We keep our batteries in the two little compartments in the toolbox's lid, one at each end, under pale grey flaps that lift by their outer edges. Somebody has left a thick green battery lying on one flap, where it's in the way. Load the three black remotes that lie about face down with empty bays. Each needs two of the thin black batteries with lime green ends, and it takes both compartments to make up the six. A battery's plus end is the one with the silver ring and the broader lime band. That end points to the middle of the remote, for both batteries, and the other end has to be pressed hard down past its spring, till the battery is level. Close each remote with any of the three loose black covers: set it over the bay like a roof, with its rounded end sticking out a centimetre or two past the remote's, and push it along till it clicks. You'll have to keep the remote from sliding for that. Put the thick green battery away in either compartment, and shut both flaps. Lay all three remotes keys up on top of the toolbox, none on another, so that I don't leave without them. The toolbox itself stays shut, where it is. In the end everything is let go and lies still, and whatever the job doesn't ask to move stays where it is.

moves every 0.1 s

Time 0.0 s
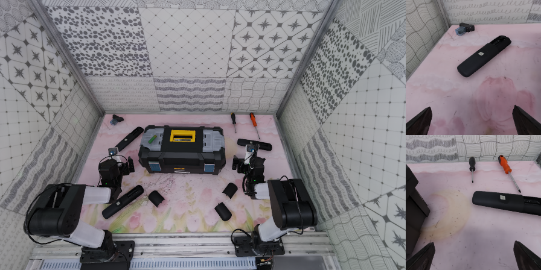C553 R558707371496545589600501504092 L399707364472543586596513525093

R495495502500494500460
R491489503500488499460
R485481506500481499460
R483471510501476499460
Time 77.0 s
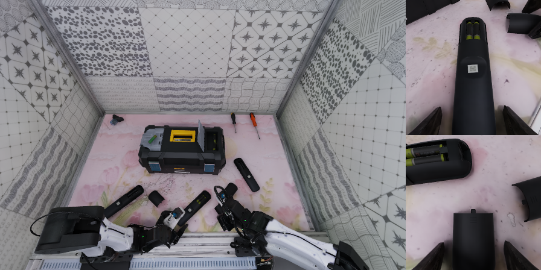C553 R530723306470586540580500561069 L482723298556559557570502429070

R497501504502501502500 L501500502
R497498504502501502500
R498498503
R498498503
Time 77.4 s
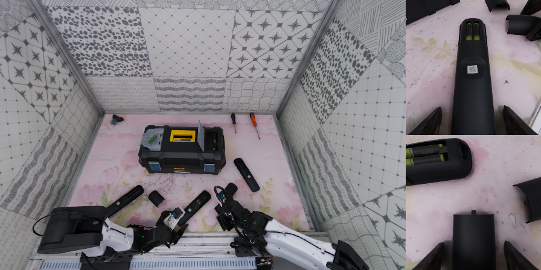C553 R530723306469586540580500561069 L482723298557559557570502429070

R498498503
R498498502
R499499502
hold
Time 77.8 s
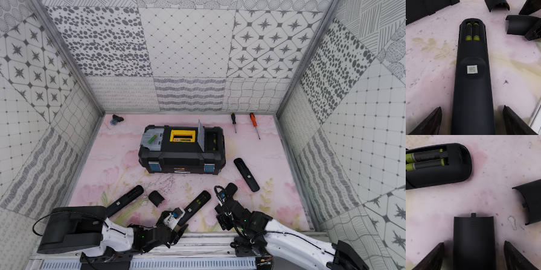C553 R529723307468585542580501560069 L482723298557559557570502429070

R500500501501500500460 L501500500500500500460
R500500500500500500460 L501500500500500500460
R501501500500500500480 L501500500500500500479
R501500500500500500481 L500500500500500500484
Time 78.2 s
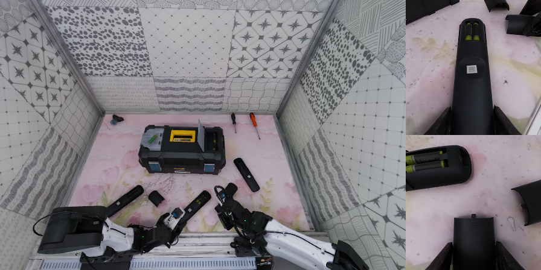C553 R529723307468585542580500560049 L482723298557559557570501429047

R500500499500500500481 L500500500500500500484
R500500499500499500481 L500500500500500500484
hold
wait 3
R500492499
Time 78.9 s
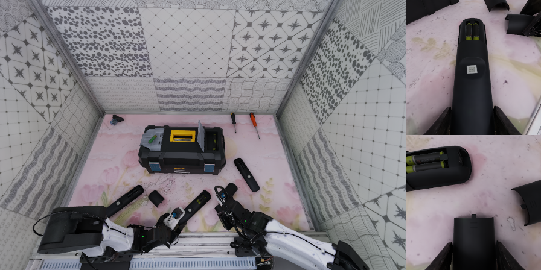C553 R529723307468585542580500560049 L482723298557559557570501429047

R499484498
R499474500500493500490
R498466503500487500490
R498468503500480500490
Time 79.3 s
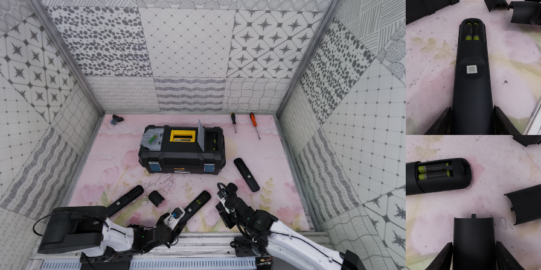C553 R530716308466584542578500563049 L482723298557559557570501429047

R497474500499474499490
R495480497498469499490 L502491501500503500490
R492482497498467499490 L504482502500507500490
R490484498499465500490 L506482503500514500490
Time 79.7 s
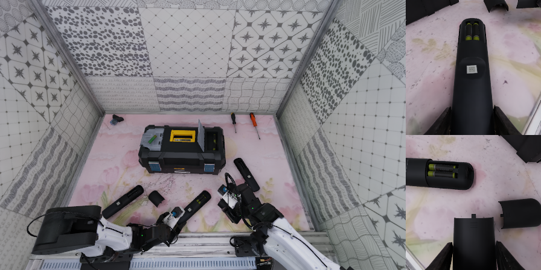C553 R532711310462586533564498577049 L482721298559559555568500427047

R489484499499464502490 L510484503501520499490
R489483500500465503490 L512492501502523500490
R489481501501465504490 L513496497502525500490
R489479501502465505490 L515494495502525498490
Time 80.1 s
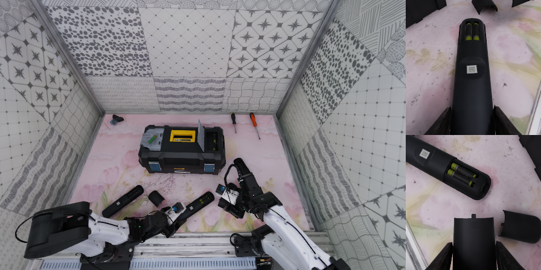C553 R531709312457588519539499592049 L483721301565562544556500417047

R490479501501466505490 L515493495503523497490
R491478500501466505490 L515493496503521496490
R491477499500466505490 L516492496503519495490
R493478498500467505490 L516496496503516495490
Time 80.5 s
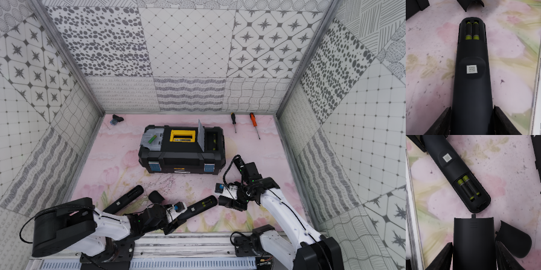C553 R531705315453588505511500599049 L484722301571562534544500410047

R494477498499468505490 L515500496503514496490
R495479496498469505490 L513501496503511496490
R495480495497470504490 L511501496502508496490
R496482493497474504490 L507501496501506498490
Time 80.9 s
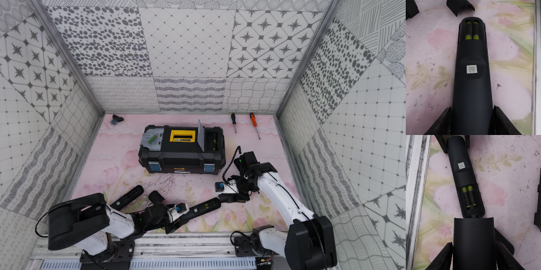C553 R530700317454588493482499598049 L487723301575559530537501407047

R496483492497477504490 L504501496500505499490
R491498488496484505490 L502501496500504500490
R485512486495490505490 L502501496500504500490
R482521485495495504490 L502501496500503500490
